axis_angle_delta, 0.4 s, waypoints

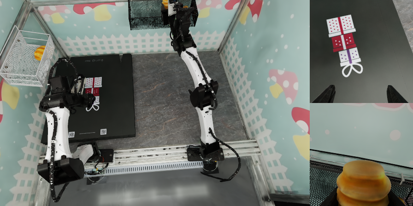R 641 -97 460, 96 22 19, 18 -97 17, 57. L 252 324 216, 55 -10 -83, -19 -98 0, 72. Camera -166 -7 965, 46 -2 -89, -2 -100 1

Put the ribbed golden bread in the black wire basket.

right position: 0.7 0.7 -0.6; rotation: 0.74 -0.17 0.66 4.1; gripper: 5.1
left position: -0.2 -0.7 -1.7; rotation: -0.05 0.64 -0.77 3.0; gripper: 7.2
